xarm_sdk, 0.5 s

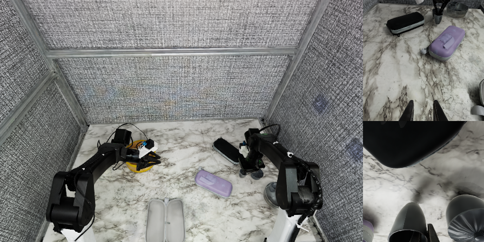R 354 -325 55, -1 0 -100, 6 -100 -1, 7. L 387 100 142, 7 -89 -45, -100 -9 2, 21. Camera -64 19 864, 69 -4 -72, -5 -100 1
right.set_servo_cartesian([353.8, -325.2, 55.4, -179.7, 0.8, 3.7])
right.set_gripper_position(63)
left.set_servo_cartesian([387.4, 99.9, 142.4, 177.9, -63.5, -83.1])
left.set_gripper_position(196)

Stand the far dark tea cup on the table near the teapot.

right.set_servo_cartesian([356.3, -321.9, 43.3, -179.7, 0.4, 4.9])
right.set_gripper_position(0)
left.set_servo_cartesian([387.5, 99.9, 142.1, 178.0, -63.5, -83.3])
left.set_gripper_position(205)
